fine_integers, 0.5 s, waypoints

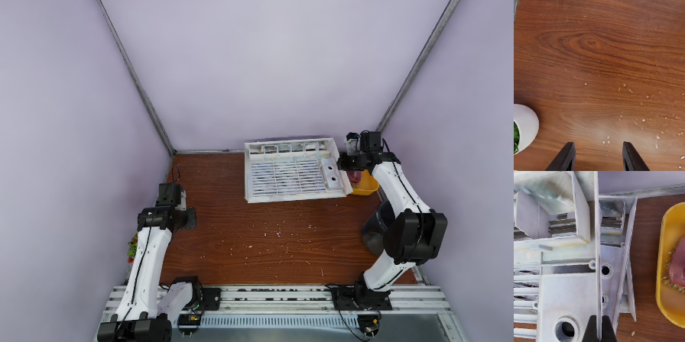R 467 -284 226, 62 21 -76, 7 -97 -21, 4. L 227 327 192, 41 7 -91, 17 -99 0, 41. Camera -112 53 891, 63 2 -78, 0 -100 -2
46745,-28409,22564,-27503,63,-9724,378,22657,32698,19227,-30286,-2550,-6562,4106

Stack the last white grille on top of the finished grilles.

55761,-28055,27049,-25252,-191,-10972,0,22648,32698,19211,-30285,-2548,-6564,4194
